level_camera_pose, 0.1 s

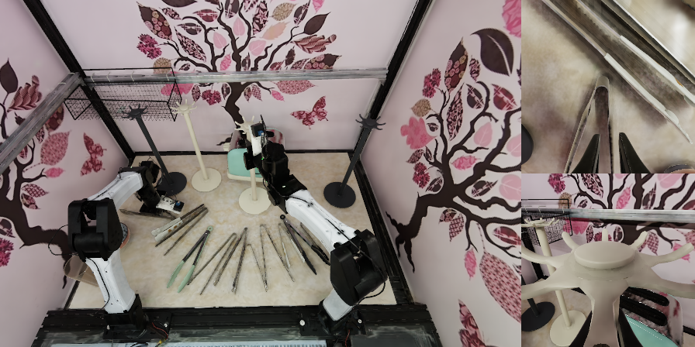R -43 529 574, -42 5 90, 91 0 42, 19. L -416 833 486, 0 100 0, -16 0 -99, 19. Camera 883, -1 77 64, 100 2 0
R489632394458505590591500542019 L396708371500600500484500401019

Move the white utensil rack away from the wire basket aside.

R489634394458503591591500542000
